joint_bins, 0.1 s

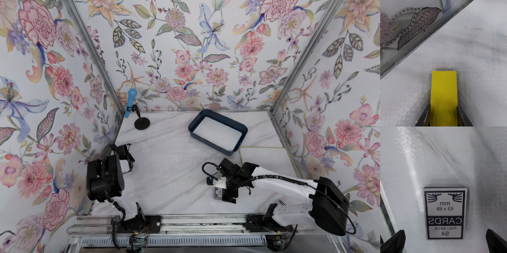R joints 51 76 44 -48 -5 -29, 138 -108 64, 4 19 -98, 99 -16 1, 93. L joints 19 99 34 16 -16 -17, 338 475 14, 51 47 -72, 68 -73 0, 28. Camera -124 61 886, 64 0 -77, -1 -100 -1

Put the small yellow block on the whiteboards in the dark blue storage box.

128 128 128 128 128 128 255 128 125 130 123 128 128 48
